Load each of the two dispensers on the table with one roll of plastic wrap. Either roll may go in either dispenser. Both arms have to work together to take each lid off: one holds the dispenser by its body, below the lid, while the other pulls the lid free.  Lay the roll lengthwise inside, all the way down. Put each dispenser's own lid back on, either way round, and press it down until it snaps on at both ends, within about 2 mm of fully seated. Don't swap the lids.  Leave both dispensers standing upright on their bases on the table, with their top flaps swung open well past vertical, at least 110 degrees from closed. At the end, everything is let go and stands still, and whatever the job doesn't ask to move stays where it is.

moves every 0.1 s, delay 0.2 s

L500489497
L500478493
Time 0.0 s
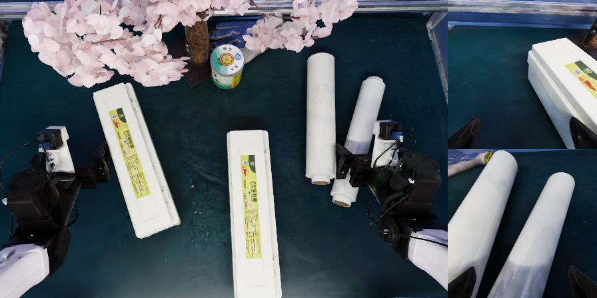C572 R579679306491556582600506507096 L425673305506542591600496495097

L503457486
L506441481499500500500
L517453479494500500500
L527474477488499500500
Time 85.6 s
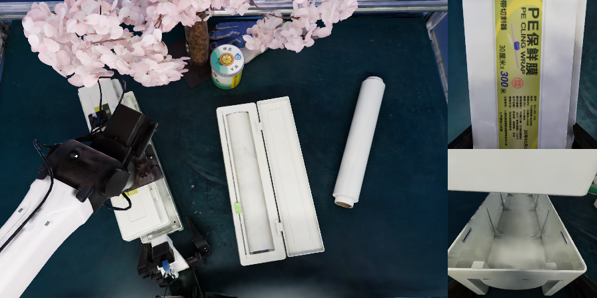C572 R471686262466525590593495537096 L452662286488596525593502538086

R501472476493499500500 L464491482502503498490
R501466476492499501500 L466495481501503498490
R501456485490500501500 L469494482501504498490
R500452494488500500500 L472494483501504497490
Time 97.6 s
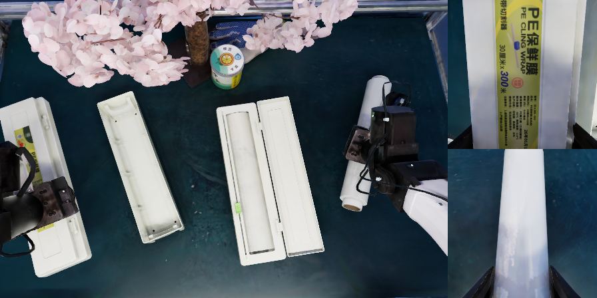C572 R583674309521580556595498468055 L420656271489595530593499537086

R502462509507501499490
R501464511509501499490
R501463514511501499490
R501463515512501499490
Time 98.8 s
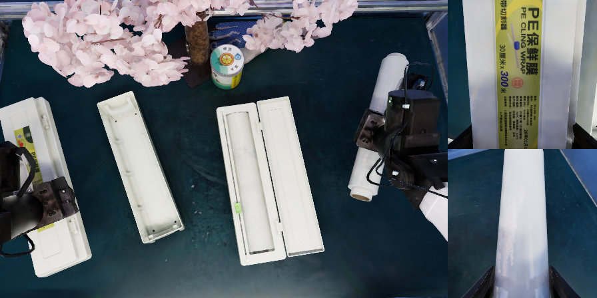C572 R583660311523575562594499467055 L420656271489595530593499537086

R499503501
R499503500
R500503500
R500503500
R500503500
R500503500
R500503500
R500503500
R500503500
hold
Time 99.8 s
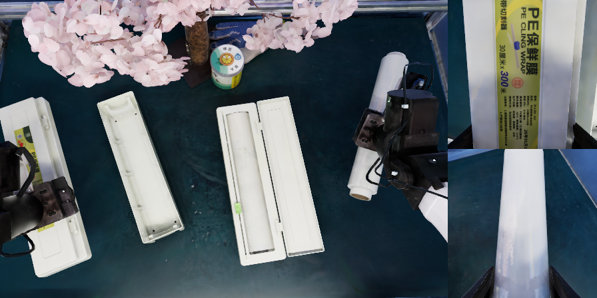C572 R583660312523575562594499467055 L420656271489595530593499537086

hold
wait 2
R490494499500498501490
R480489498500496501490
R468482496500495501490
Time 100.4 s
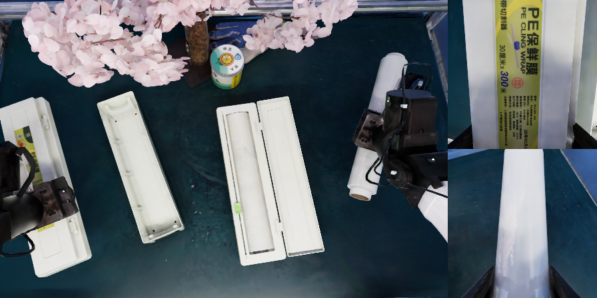C572 R583661312523575562594499467055 L420656271489595530593499537086

R463476494500494500490
R462473492500495500490
R477479491
R479483487499498500490
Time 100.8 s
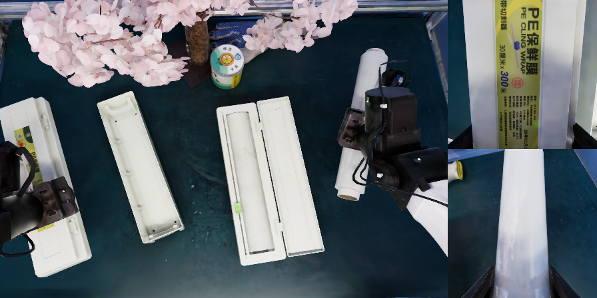C572 R572657312517575564597499475055 L420656271489595530593499537086

R476486484498498500490
R468485482498496499490
R474485486500497500490
R476487485500497500490
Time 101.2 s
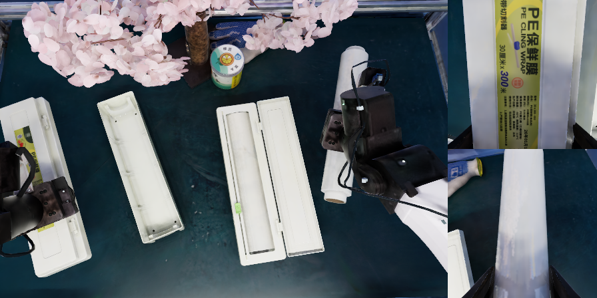C572 R562654310514576564598499480055 L420656271489595530593499537086

R477491483500498499490
R471492480499497499490
R477491484
R477491485500498500490
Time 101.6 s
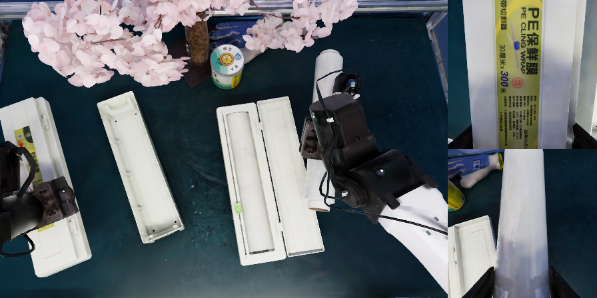C572 R550652306509576564599499487055 L420656271489595530593499537086

R477493485500499499490
R471495483500498498490
R477497486
R478500486498498498490
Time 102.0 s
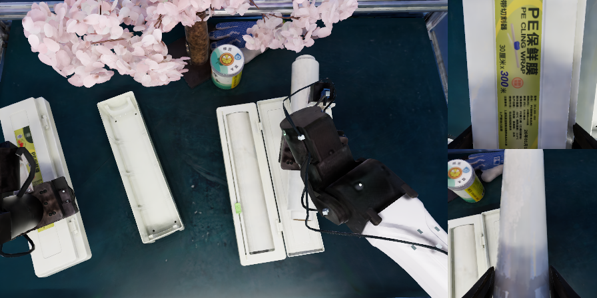C572 R539650302504575566600500494055 L420656271489595530593499537086

R479501486498499498490
R472500484498498497490
R478499486499498497490
R478499486499498497490
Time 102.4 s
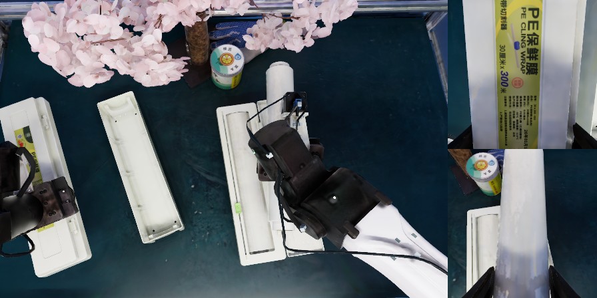C572 R528650298500575566600501500055 L420656271489595530593499537086

R479500487499498497490
R473500485499498497490
R480500487499498497490
R480500487498498497490
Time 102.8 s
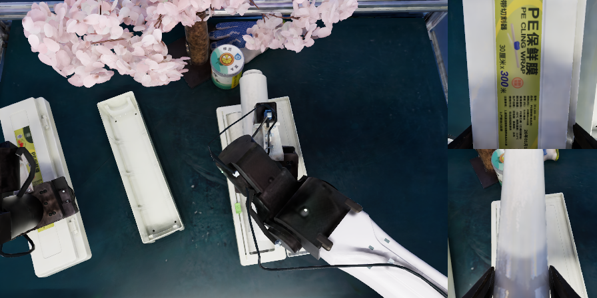C572 R517650294495575565600501506055 L420656271489595530593499537086

R480500487499498496490
R472500486499497496490
R479501486499497496490
R480501486499497496490
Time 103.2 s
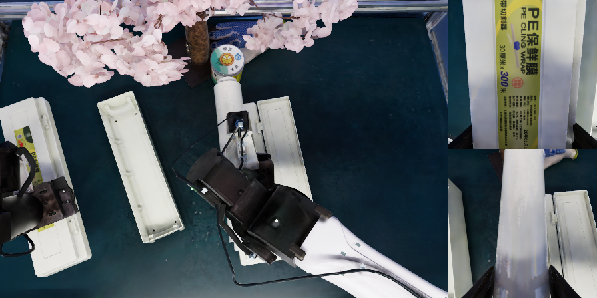C572 R506650290491576565599502512055 L420656271489595530593499537086

R480500487499498495490
R473500486499497495490
R481500488499498496490
R481503490499497496490
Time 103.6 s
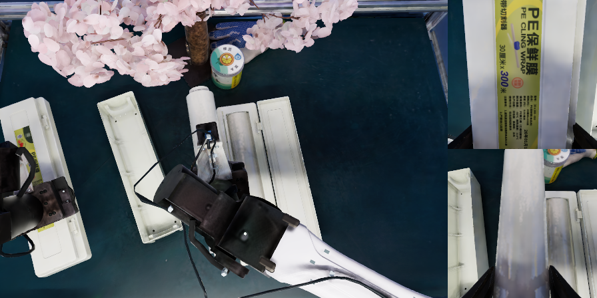C572 R495650286487576564598502519055 L420656271489595530593499537086

R481504494499497495490
R471504495499496495490
R480504494499497495490
R482506502499496495490
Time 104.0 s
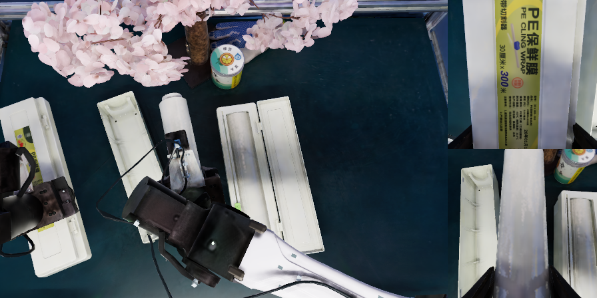C572 R484650283483576563597502524055 L420656271489595530593499537086

R484509513499496495490
R477511522499495495490
R485510517498496495490
R487511519498496495490
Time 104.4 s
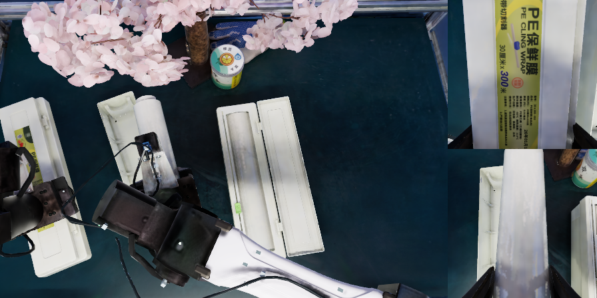C572 R473652284480575563596502529055 L420656271489595530593499537086

R487510523498495496490
R483509527498495497490
R489510522498495496490
R492513514497496495490
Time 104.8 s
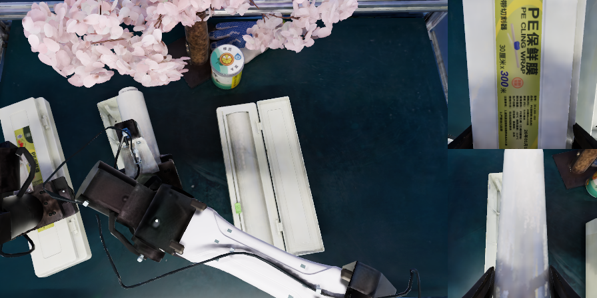C572 R465655291478575562595501532055 L420656271489595530593499537086

R493513507497496495490
R492512505497497496490
R493511503497497496490
R497509502497497496490
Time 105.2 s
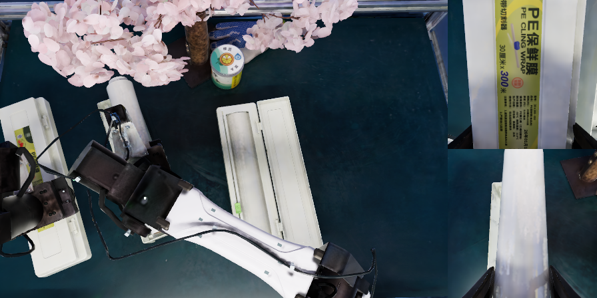C572 R460658298477575562594501534055 L420656271489595530593499537086

R499508500497498496490
R500508498497498496490
R499508497497499496490
R499508496498499496490
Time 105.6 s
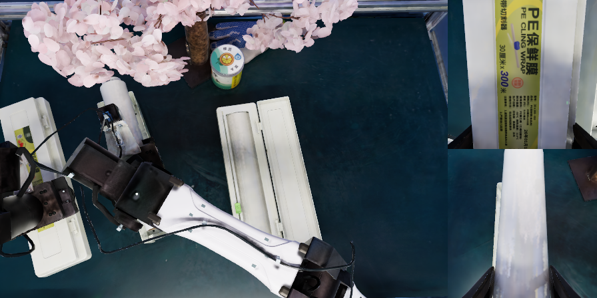C572 R456661299476575561593501536055 L420656271489595530593499537086

R500508495498499496490
R500508494498499496490
R502505495498499497490
R503503496498500497490
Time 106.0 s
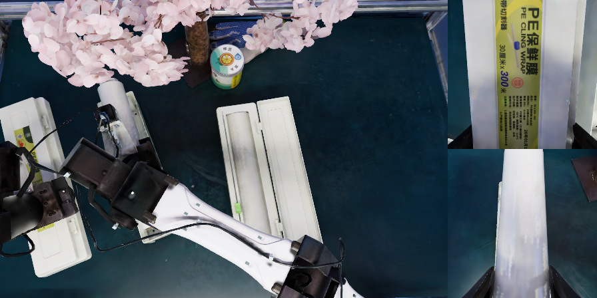C572 R455662299476576561593500536055 L420656271489595530593499537086

R505502497498500497490
R505502497498500497490
R505502497498500497490
R505502497498500497490
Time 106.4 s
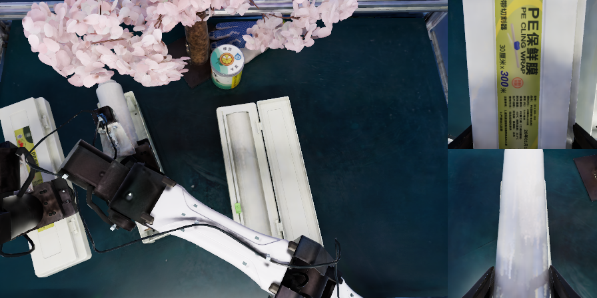C572 R454663299476576561593500537055 L420656271489595530593499537086

R504502497498500497490
R503502498
R502503498
R502502499
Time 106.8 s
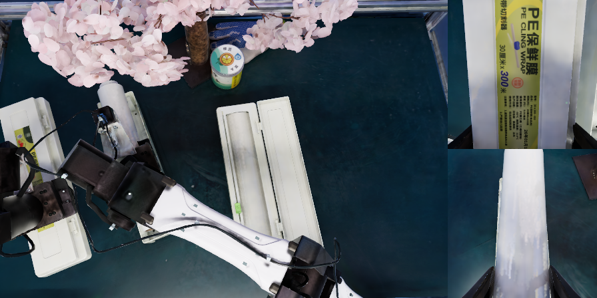C572 R455663299477577560593499537055 L420656271489595530593499537086

hold
hold
hold
R500505499
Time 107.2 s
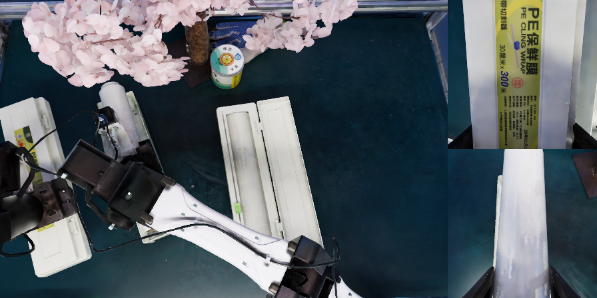C572 R455663298478578559593498537055 L420656271489595530593499537086

R500508498
R500510497500499501490
R500507497
R498499497501499503490
R495487498503499505490
R495481499504499506490
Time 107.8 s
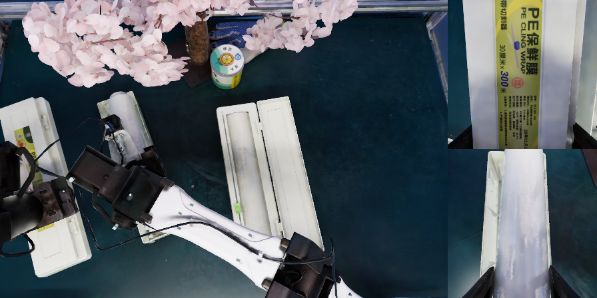C572 R457672297482580557593495537055 L420656271489595530593499537086

R497482498503499505490
R498479499503499505490
R497473500504500506490
R497471501504500506490
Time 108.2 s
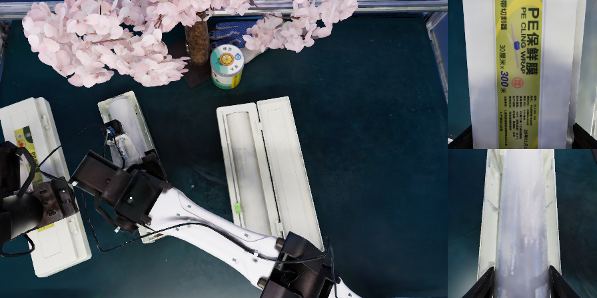C572 R456675297482580556593495538055 L420656271489595530593499537086

R498471500503500506490
R499471500503500505490
R498473500503500505490
R498481500503500504490
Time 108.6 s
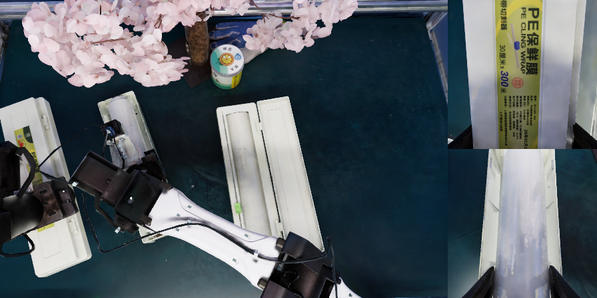C572 R456674297481580557593495538055 L420656271489595530593499537086

R499492500
R500502501
R501508501
R502508501
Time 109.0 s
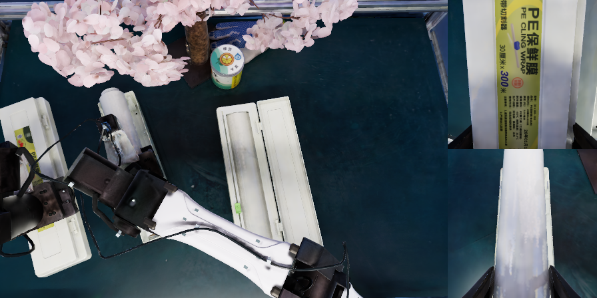C572 R455666297476577559593500538055 L420656271489595530593499537086

R502508501
R502508501
R501507501
R501505502
R501505502
R501505502
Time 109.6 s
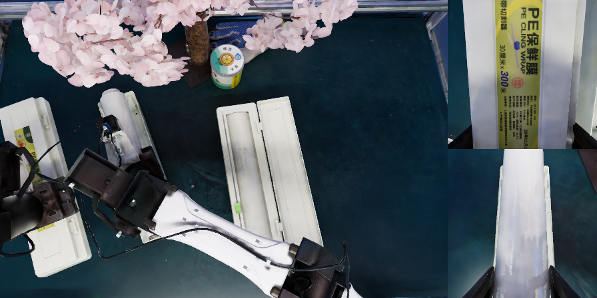C572 R455667296476577559593499538055 L420656271489595530593499537086

R501505502
R500505501
R500505501
R500505501
R500504501
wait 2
R500498501
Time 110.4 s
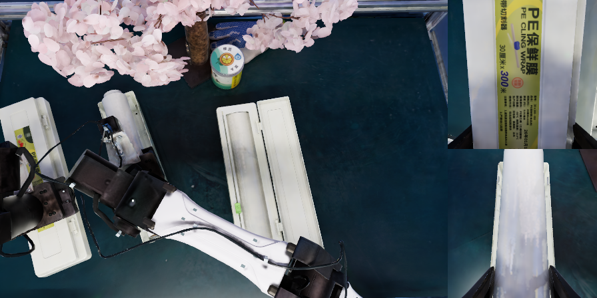C572 R455668297478577559593498538055 L420656271489595530593499537086

R500498500
R500501500
R500504500
R500510500
R501517500
R501520500
R500519500
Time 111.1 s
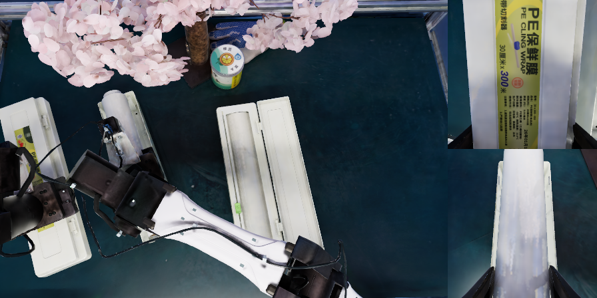C572 R455670297477577559593498538055 L420656271489595530593499537086

R499512500
R499511501
R500511501
R500512500
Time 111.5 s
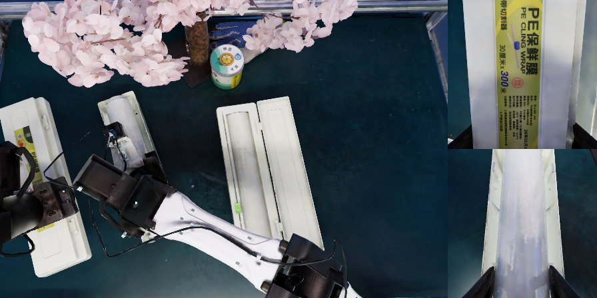C572 R455675296478578559593498538055 L420656271489595530593499537086

R500512499
R500512499
R501514499
R502514499
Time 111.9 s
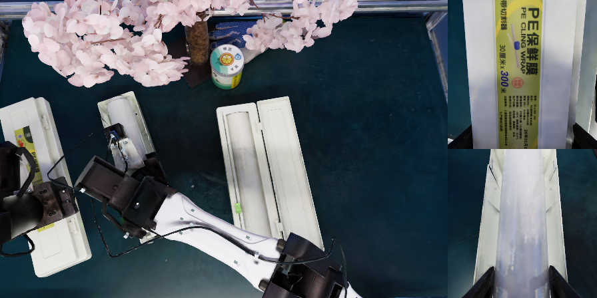C572 R455677297477577560593499537055 L420656271489595530593499537086

R502514498
R503515497
R503514496497499498490
R503514496497499498490
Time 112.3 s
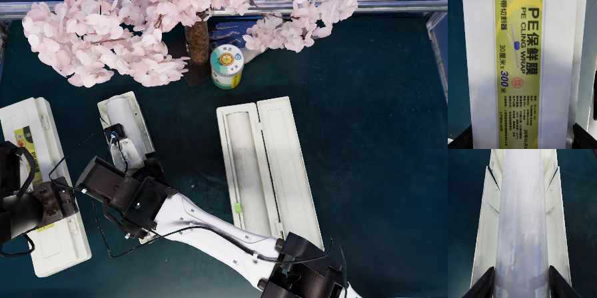C572 R455677297476576561593499537055 L420656271489595530593499537086

R503514496497499498490
R503514496497499498490
R503514496497499498490
R503513495497499498490
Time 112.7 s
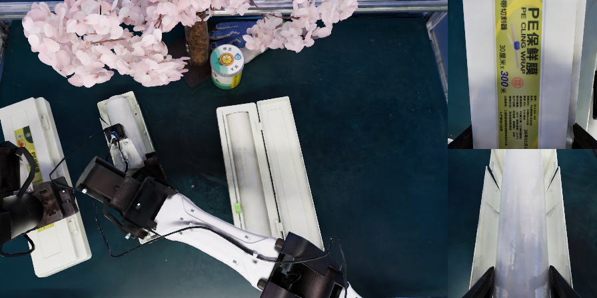C572 R455678297476575561593500537055 L420656271489595530593499537086

R503512495497499498490
R503511495497499498490
R503510496497499498490
R503509496497499497490
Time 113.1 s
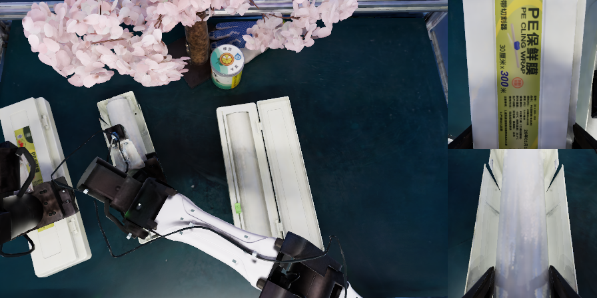C572 R454679298476575561593500537055 L420656271489595530593499537086

R504508496497500497490
R504507496498500497490
R504507496498500497490
R504507497498500498490
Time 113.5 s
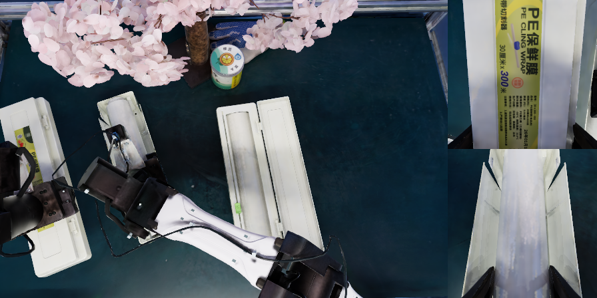C572 R454679297475576561593500538055 L420656271489595530593499537086

R503506497498500498490
R503506498
R503505498
R503505498
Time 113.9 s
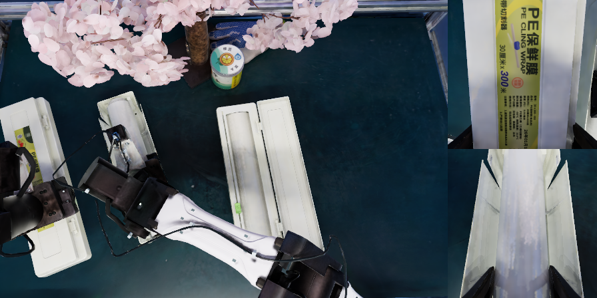C572 R455679297475576560593500538055 L420656271489595530593499537086

R502505498
R502505498
R502504498
R502504499
R501504499
R502504499
R501504499
R501504499499500498514
R502503499
R501503499
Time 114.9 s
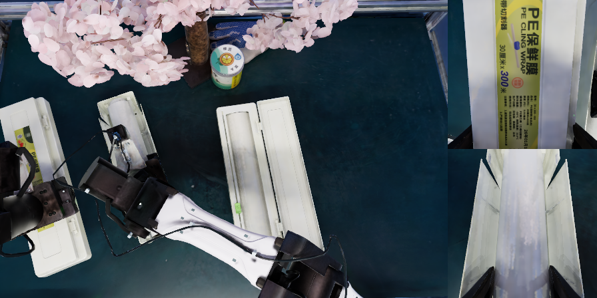C572 R455679297476576560593500537055 L420656271489595530593499537086

R501503499500500499491
R501503499500500499491
R501502499500500499495
R501503499
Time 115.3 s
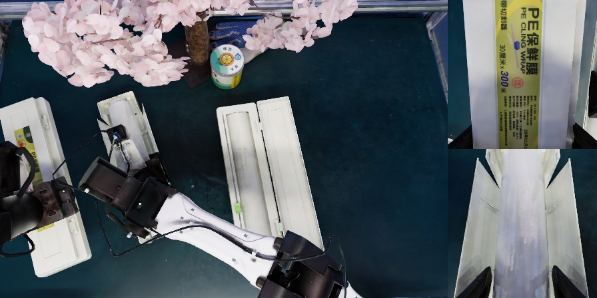C572 R455680297476577560593500537059 L420656271489595530593499537086

R501502499
R501502499
R501497500
R500492500
R500482501
R499472502
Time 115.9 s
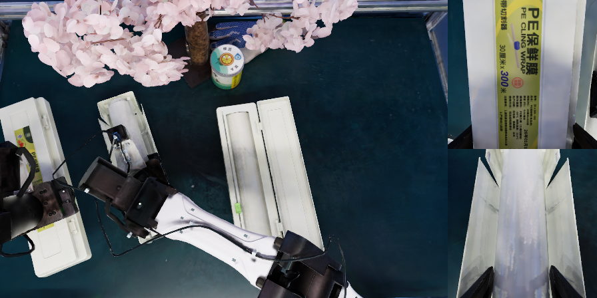C572 R455680297476577560593500537057 L420656271489595530593499537086

R499463503
R497454505502500503500
R496448505504500504500
R495443505505500506500
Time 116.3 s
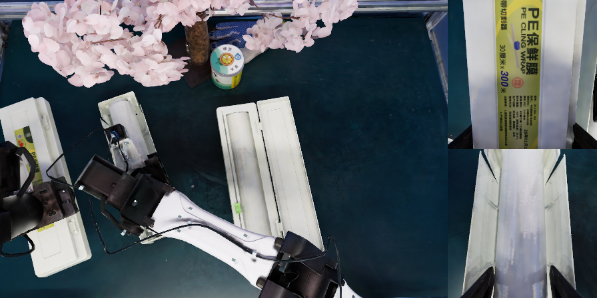C572 R456678296480580556592496538057 L420656271489595530593499537086

R499451492509500508500
R503459480512500510500
R505461470514500512500
R505454468517501514500
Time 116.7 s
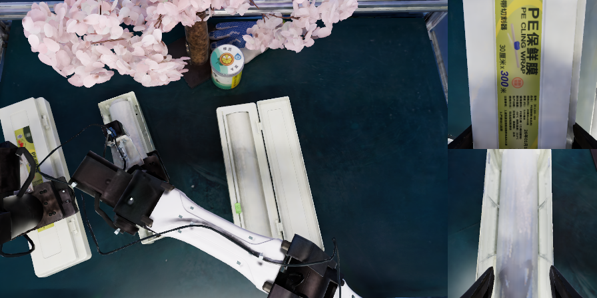C572 R459674293483582555592494539057 L420656271489595530593499537086

R501451473519502517500
R499449475520503520500
R493449487516503519500
R494451485516503519500
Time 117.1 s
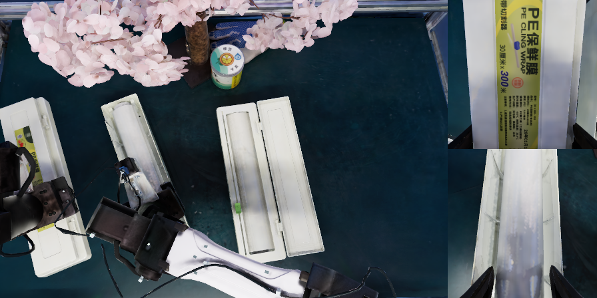C572 R466676279483579559590489542057 L420656271489595530593499537086

R495453482516503520500
R499455471517502521500
R494457477513501518500
R494457479513503519535
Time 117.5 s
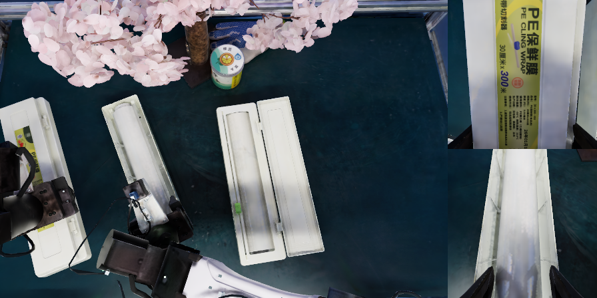C572 R470675271480572566591488541057 L420656271489595530593499537086

R495462479512503519535
R500468473511502517519
R498470473510500516500
R494471481507499514500
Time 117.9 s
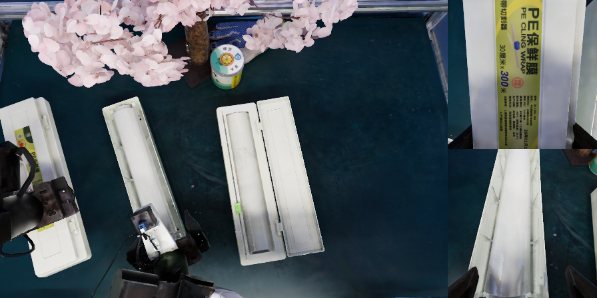C572 R473672262477564574592489538091 L420656271489595530593499537086

R493474483505499513500
R493475484504499513500
R494476482503498512500
R494476482503497512500
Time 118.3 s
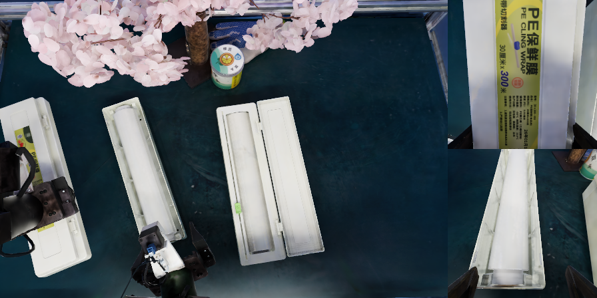C572 R475671257475557578592490537091 L420656271489595530593499537086

R494477484502497511500
R493472491503499512500
R490465495504501515500
R489463495504502517500
